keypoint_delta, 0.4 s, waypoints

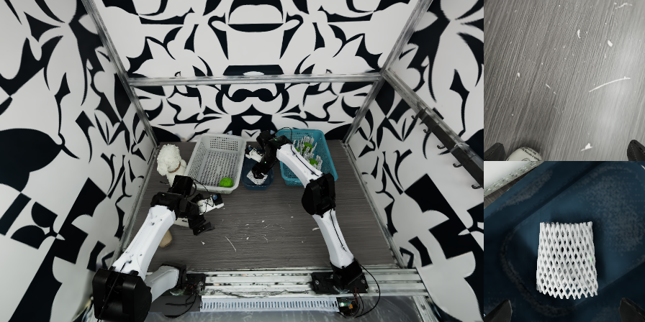R 91 814 597, -22 96 17, 60 -1 80, 88. L -134 763 334, 47 87 17, 34 0 -94, 91. Camera 907, 0 78 63, 100 0 0

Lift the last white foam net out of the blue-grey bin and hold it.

R502504499517497537471497474 L500500500501500496498500504
